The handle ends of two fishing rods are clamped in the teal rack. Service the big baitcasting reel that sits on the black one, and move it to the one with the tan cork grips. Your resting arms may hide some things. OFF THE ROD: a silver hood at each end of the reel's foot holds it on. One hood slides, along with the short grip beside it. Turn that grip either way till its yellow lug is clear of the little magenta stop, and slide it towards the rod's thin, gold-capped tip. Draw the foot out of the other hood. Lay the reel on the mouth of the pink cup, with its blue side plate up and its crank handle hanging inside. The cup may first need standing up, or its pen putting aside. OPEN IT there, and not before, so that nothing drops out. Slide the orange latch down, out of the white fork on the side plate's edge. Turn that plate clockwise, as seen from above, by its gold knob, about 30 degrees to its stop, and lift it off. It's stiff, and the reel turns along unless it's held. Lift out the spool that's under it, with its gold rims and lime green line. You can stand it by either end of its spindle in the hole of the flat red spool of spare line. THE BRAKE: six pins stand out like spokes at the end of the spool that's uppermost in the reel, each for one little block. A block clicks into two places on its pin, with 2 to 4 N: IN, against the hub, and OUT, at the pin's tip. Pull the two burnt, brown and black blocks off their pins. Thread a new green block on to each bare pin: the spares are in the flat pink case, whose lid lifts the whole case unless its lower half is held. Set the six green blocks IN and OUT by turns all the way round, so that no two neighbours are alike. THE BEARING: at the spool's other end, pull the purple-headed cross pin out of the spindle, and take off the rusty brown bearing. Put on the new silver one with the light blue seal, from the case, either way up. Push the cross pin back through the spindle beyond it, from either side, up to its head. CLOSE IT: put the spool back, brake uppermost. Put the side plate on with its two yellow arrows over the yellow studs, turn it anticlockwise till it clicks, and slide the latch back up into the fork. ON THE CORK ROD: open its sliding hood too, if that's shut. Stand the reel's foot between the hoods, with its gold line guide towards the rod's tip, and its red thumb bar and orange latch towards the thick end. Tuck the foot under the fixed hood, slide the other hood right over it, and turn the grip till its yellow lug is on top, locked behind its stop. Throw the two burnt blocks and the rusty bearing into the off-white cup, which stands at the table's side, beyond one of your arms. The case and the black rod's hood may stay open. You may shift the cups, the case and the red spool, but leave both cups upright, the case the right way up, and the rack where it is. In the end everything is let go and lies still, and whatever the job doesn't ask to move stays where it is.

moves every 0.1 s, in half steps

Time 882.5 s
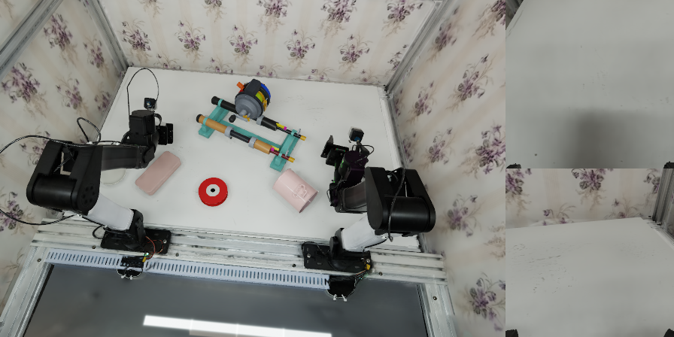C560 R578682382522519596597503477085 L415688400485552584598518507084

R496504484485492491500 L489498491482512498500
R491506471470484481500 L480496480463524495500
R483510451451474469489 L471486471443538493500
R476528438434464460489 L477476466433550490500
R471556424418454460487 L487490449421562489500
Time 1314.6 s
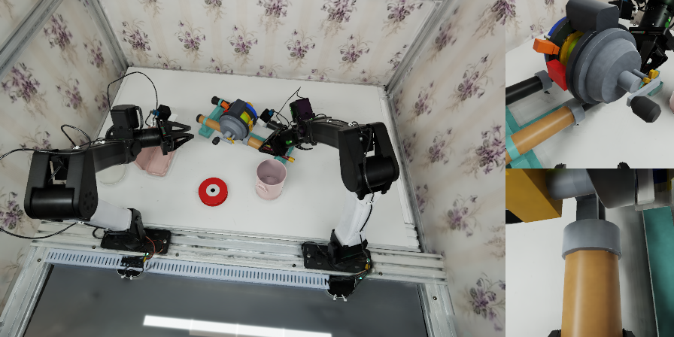C560 R510696384429568518545524586033 L453671380589525538539499408028

R493494507552500479500
R493496507560502472500
R492496505558502472500
R494496505552500475500
R492496505535500485500
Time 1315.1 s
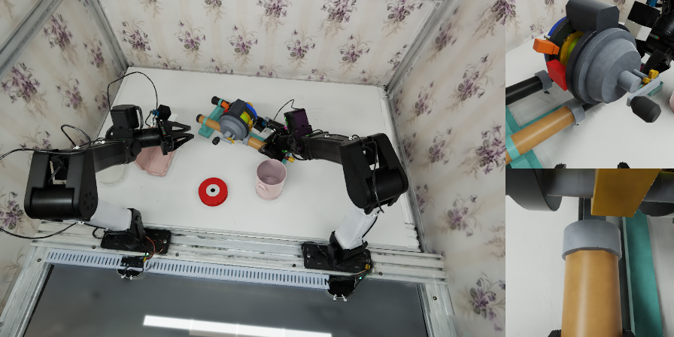C560 R510696384440569540547489588033 L453671380589525538539499408028

R492496503521500492500
R492496503512500495500
R492496503510500497500
R492496503508500497500
R492496501508498499500
R490494501508498499500
R490496501508498499500
R496496500506500497500
R500496498502500498500
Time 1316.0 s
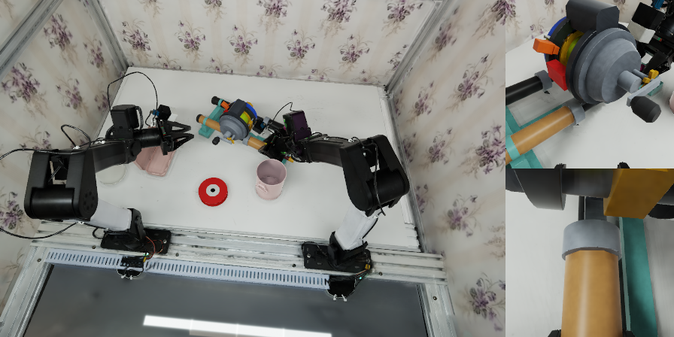C560 R510696384442569543546485587033 L453671380589525538539499408028

R500496496500500496514
R500496498499500494510
R500494500492500499506
R503490506484502506500
R503486508467500517500
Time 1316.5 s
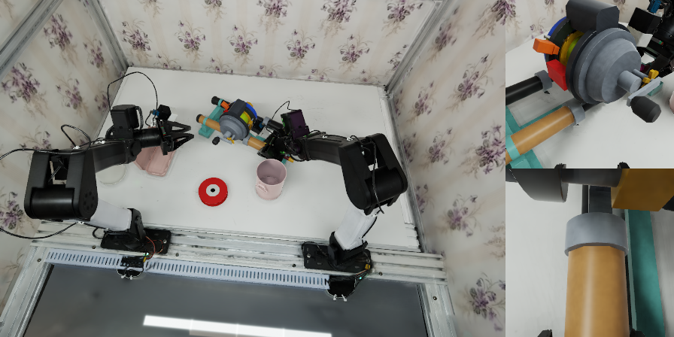C560 R510697384443573539546489588044 L453671380589525538539499408028

R502488502448500527500
R502488498433498535500
R499490488425498539500
R501486490429498537500
R503482492437500534500
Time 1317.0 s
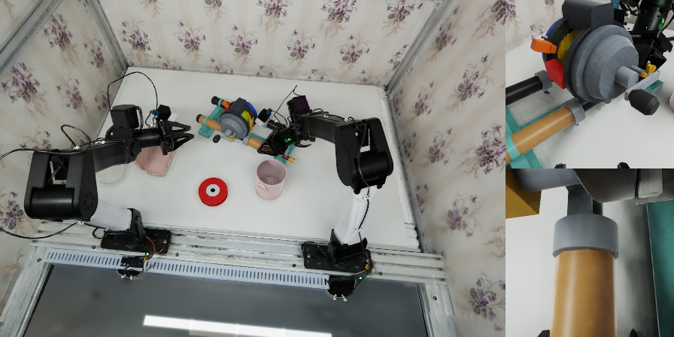C560 R510698384429570507543534584044 L453671380589525538539499408028

R503482494456502524495
R504482498471502517495
R506486497485502509488
R508488499491502507490
R508490503496504504494
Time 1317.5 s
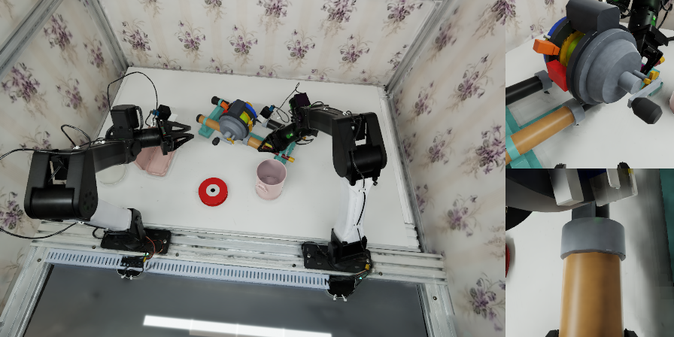C560 R509697383424565497539550577036 L453671380589525538539499408028

R509490505498504504495
R509490505498504504495
R509490505498504504505
R509490505
R509490505
R507490505
R507490505
R507490505
R507490505
R507490505
R507490505
R507490505
R501490506508502499500
R495490507514502495500
R495490507529502487500
R494490505540502480500
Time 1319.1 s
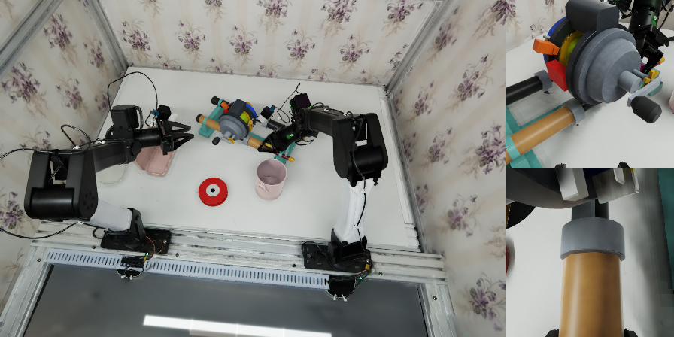C560 R510697383424565500541547578036 L453671380589525538539499408028

R495490507552502475500
R495490511557502470500
R495488509559502470500
R495488509559502470500
R495488507557502470500
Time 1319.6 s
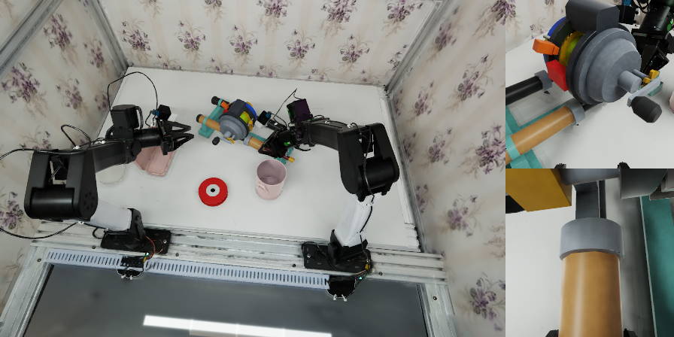C560 R510697383434572521547517587035 L453671380589525538539499408028

R495488507559500470500
R494486505559500468500
R494486505557500470500
R492486503544498478500
R492484503531498485500
